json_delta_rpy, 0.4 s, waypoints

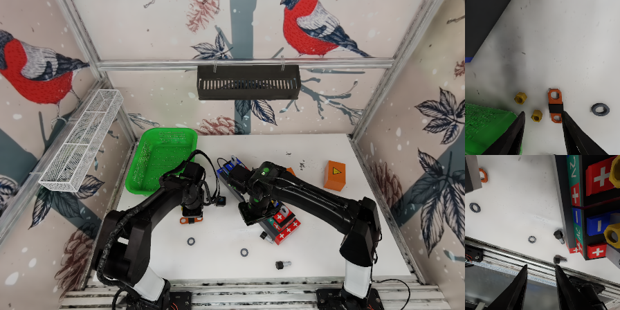R 213 -3 158, -2 5 -100, 35 -93 -6, 36. L 305 198 69, 20 -10 -97, -98 1 -20, 50. Camera -111 72 887, 64 -1 -77, -2 -100 0

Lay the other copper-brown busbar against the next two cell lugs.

{"right": {"position": {"x": -10.8, "y": -9.1, "z": -52.8}, "rotation": {"roll": -18.2, "pitch": -3.7, "yaw": 16.1}, "grip": 0.39}, "left": {"position": {"x": -18.8, "y": 31.0, "z": -10.9}, "rotation": {"roll": 6.1, "pitch": 11.9, "yaw": 10.6}}}
